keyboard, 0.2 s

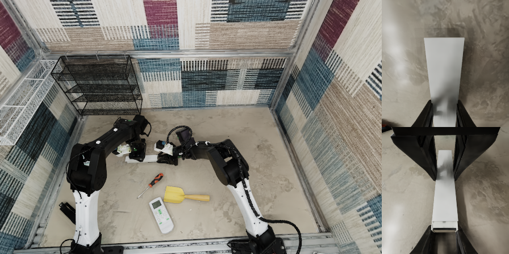R -164 879 514, -88 47 -4, -4 0 100, 28. L -252 861 510, 0 100 1, -5 -1 100, 28. Camera 891, -1 78 63, 100 1 0

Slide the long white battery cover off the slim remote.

R> x28 L> r13 s1 x1
